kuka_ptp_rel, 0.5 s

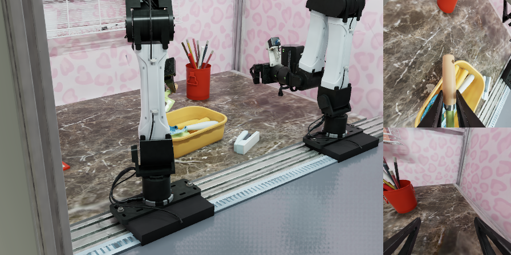R joints -2 91 9 74 15 0, 348 -360 129, 95 -29 -13, -28 -96 4, 97. L joints -28 96 72 -40 24 6, 318 62 144, 16 -54 -82, -66 -68 32, 21. Camera -725 739 562, 74 -54 -40, -59 -81 1

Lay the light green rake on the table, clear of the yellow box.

L: PTP_REL {A1 1.83, A2 5.15, A3 2.71, A4 8.45, A5 -5.99, A6 -18.55}
L: GRIP(0.0)
